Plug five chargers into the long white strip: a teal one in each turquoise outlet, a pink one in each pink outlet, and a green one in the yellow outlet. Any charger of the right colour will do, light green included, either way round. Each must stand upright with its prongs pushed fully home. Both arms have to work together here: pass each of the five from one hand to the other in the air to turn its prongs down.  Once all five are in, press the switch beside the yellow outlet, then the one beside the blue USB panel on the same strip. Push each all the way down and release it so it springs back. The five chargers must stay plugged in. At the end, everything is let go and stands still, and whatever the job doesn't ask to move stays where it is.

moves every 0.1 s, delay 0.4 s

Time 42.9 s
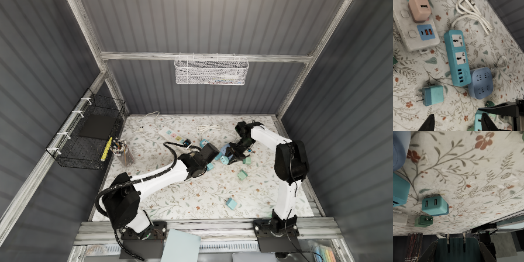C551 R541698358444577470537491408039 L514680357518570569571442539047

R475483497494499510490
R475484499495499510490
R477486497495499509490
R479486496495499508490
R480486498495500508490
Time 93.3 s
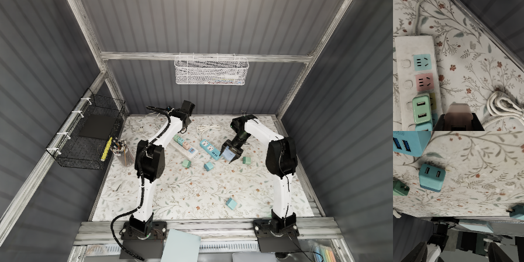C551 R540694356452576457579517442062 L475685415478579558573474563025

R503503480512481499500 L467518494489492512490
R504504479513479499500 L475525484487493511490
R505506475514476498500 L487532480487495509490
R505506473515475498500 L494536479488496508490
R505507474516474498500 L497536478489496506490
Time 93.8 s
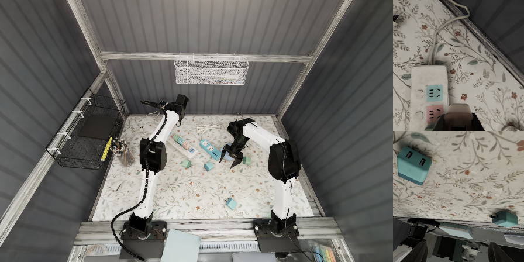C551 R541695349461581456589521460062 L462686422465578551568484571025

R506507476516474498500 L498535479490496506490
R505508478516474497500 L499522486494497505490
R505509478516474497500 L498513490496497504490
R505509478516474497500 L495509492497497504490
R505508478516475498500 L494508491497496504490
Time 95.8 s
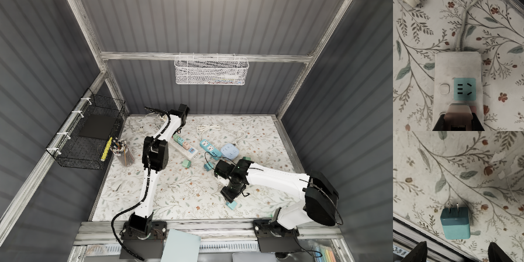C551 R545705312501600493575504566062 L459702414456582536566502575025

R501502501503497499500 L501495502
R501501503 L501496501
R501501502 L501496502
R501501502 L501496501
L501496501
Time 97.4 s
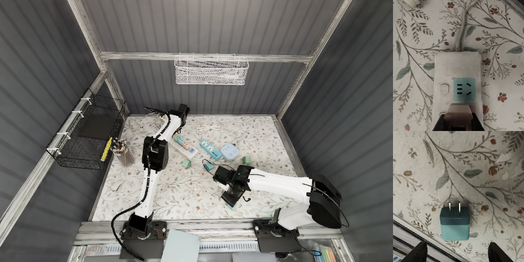C551 R546706311503600499569499573062 L459702414456582537566501575025

hold
L500502500
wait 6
R500505499 L502502499499500501490
R500510499 L503503498
R499519499 L504505497
R497523500 L504506497
R496520501 L503507497
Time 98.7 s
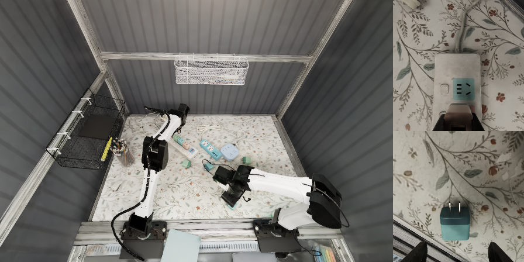C551 R546706311503600499569499573062 L460701414456582537566501575025

R495520502 L501507497
R495518502 L500506497
R496518501 L499506497
R497517501 L499505498
R497514501500500500500 L499505497
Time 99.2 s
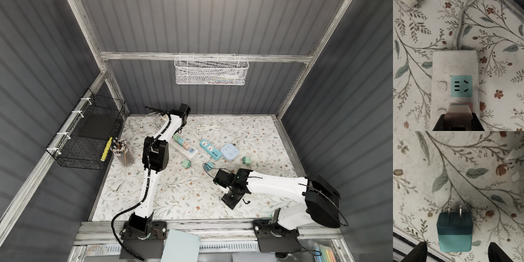C551 R546712310503600499568499573062 L461701414457582538566501575025

R498513501 L499504498
R498513501 L499504498
R499514500
R499513500
R499510500
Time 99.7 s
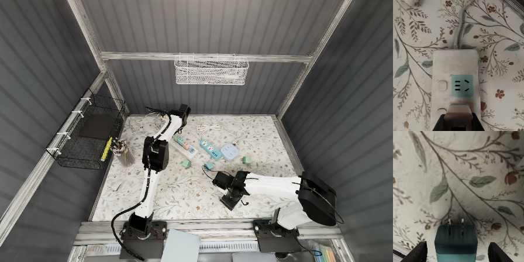C551 R546717310502600500568499573062 L461702414456582537566502575025

R499507501
R500505500
R501505500
R501505500
R501505500
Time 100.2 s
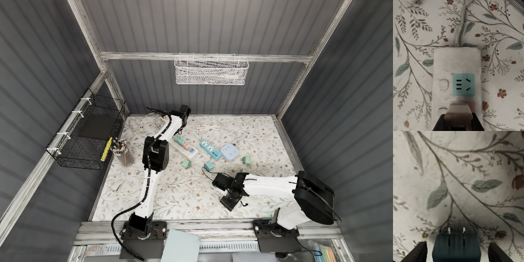C551 R546719310501600500568499573062 L461702413456582537566502575025

R501504500
R500502500
hold
hold
hold
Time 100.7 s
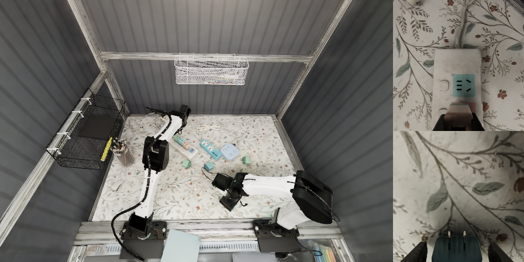C551 R545720310502600499568499573062 L461702413456582537566502575025

R500500500500500500460 L501504500
R500500500500500500460 L501507500
R500500500500500500460 L501508500
R500500500500500500461 L501507500
R500500500500500500461 L501506501
R500500500500500500461 L501506501
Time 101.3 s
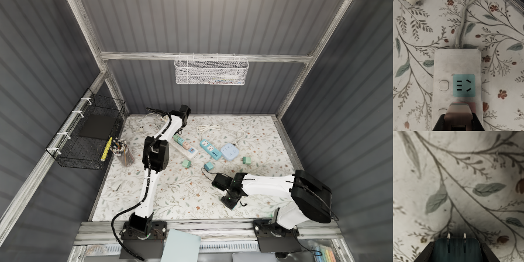C551 R546721310502600499568499573039 L461703413455582537566502575025

L501506500
L501505500
L501511498498500500490
L501517497
L501525495496500500490
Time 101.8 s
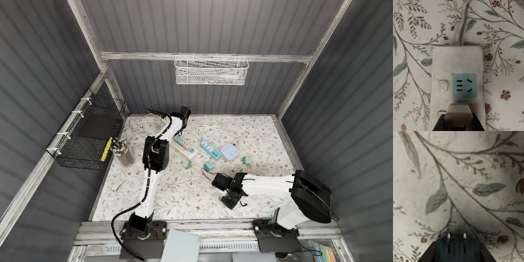C551 R546721310502600499568499573039 L461705413455582537566502575025

L502531493494500499490
L501536493493500498490
L503536492493501497490
L503540491492501496490
L503544491491501495490
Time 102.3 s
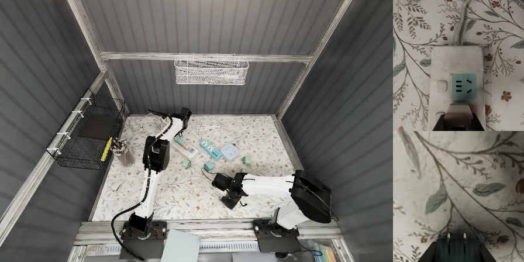C551 R546721310502600499568499573039 L461706413453580538566503575025

L503546491490501495490
L503549490489501495490
L503547490489501495490
L503550489488501495490
L503552489488501495490
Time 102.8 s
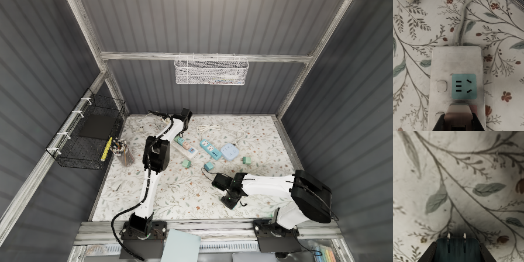C551 R546721310502600499568499573039 L461708413453579539566502575025

L503552489488501495490
L503552489488501495490
L503552489488501495490
L503552489488501495490
L503552489488501495490
L503552489488501495490
L503552489488501495490
L503552488488501495490
L502538492491501497490
L501524495494500498490
R500487501 L500513497497500499523
R499474501 L499501499499500500523
R495461504498503501490 L500502499499500500520
R491452509497506503490
R486457515492512505490 L498490500
R486466518488517506490 L498478500
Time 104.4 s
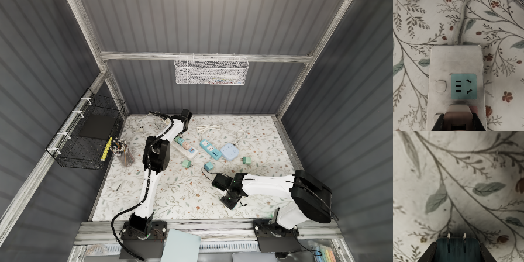C551 R546720310504600499568499573039 L461708413453579539566502575047

R485476517485519506490 L502467492503501499500
R483483514483519505490 L507461484507502498500
R485486508485516505490 L508465479507502498500
R484486507487515506490 L515464477512504496500
R484485507487514506490 L518468477516504495500
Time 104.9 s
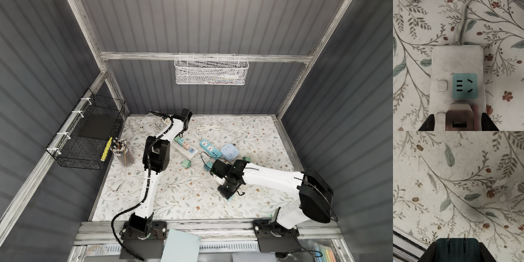C551 R539705319496600494577507563039 L461704413453579540566501575047

R483484510487515506490 L519474471517505495500
R486487507490512505490 L516478485516503495500
R487487507489512505490 L518476487518503494500
R486486507488513506490 L518475485519503493500
R482484512488515507490 L518476475519504494500
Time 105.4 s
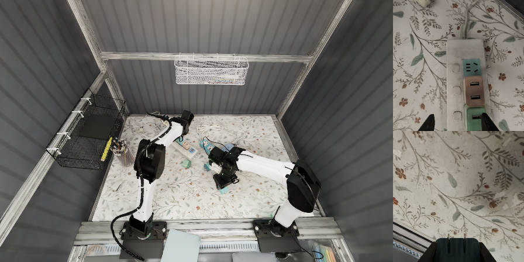C551 R532702325488598483587519546039 L465695399457576549570495571047

R487486508490512506490 L517475484517503494500
R486485507490512506490 L518473486518503493500
R485484507488513506490 L517474484518503493500
R481483512487515507490 L518477474518504494500
R485486509489512506490 L516478482515503495500
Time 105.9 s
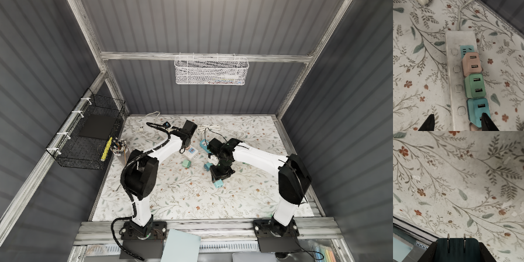C551 R527699331480595477591527530039 L472689388464568564574479564047

R486486508489512506490 L517475483517502494500
R485484508488513506490 L516476481517502493500
R481482513488515508490 L517477472518503494500
R485484510490512507490 L515478480515503494500
R485484509489512507490 L515476482516502494500
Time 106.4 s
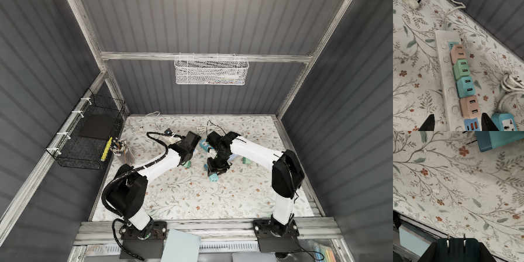C551 R522696336472592472593533515039 L478681378471557577576465554047

R484483509488513507490 L515476479516502494500
R480482513487515508490 L517477471517503494500
R485484509489512507490 L515479479514502494500
R482482512488514508490 L513478480515501494500
R479479515486517509490 L514478477515501494500
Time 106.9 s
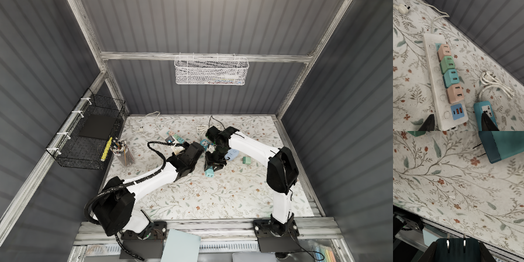C551 R516693341462587469592539498039 L484675367478544587577453543047

R480480515488515509490 L512483478513502495500
R478479519486517509490 L507485488509501495500
R475477520485519510490 L501490499505499496500
R478479517488515510490 L500495503503498499500
R480480515488515510490 L501498503
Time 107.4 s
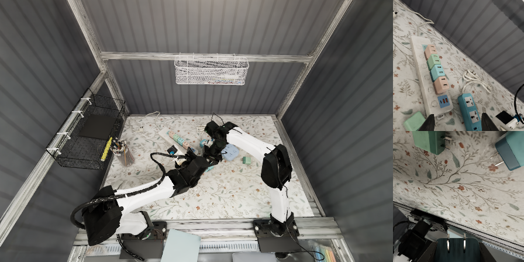C551 R510689348452581468588543477039 L491669355487529595577443528047

R481479515489514510490 L501499503
R479479518490514510490 L502501503
R482480516491512509490 L502501502
R484482514492510509490 L502502502
R486483512493508509490 L502503501
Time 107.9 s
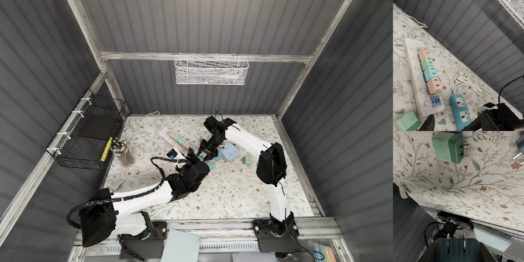C551 R504686354442575468579542455039 L491665354486524596574439526047

R487483511495507508490 L501503501
R488483511495506508490 L501502501
R489483511496506508490
R489483511496505508490
R490485510497505508490
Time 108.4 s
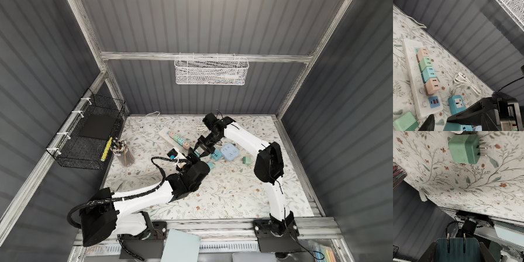C551 R499683358435570470571541442040 L491666355486524596575439526047

R492485508498503508490
R493487506499502507490
R495488504499500506490
R496488503499500506490
R496488503499500506490
